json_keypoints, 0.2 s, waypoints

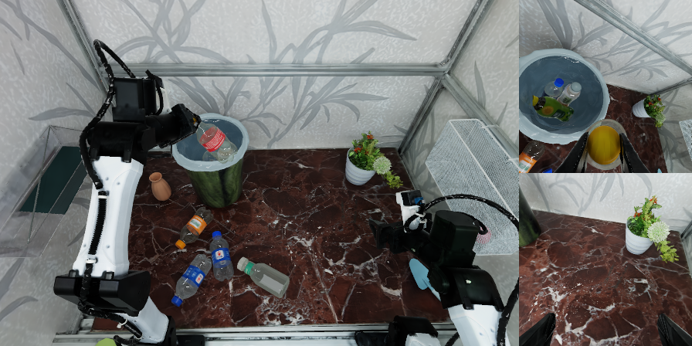R 254 -282 255, 85 18 -50, 22 -98 1, 90. L 425 219 439, 78 -36 -51, -3 -83 55, 28. Camera -109 60 886, 64 -1 -77, -1 -100 0
{"right": {"points": [152.5, -303.6, 314.6, 242.1, -228.2, 253.7, 266.0, -335.7, 255.3]}, "left": {"points": [331.1, 262.1, 500.3, 424.0, 198.6, 452.3, 425.3, 238.6, 425.9]}}

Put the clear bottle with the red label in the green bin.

{"right": {"points": [148.9, -304.1, 301.9, 235.4, -227.7, 237.3, 259.4, -336.3, 236.7]}, "left": {"points": [331.2, 262.1, 500.6, 424.4, 210.3, 444.8, 424.9, 227.0, 433.8]}}
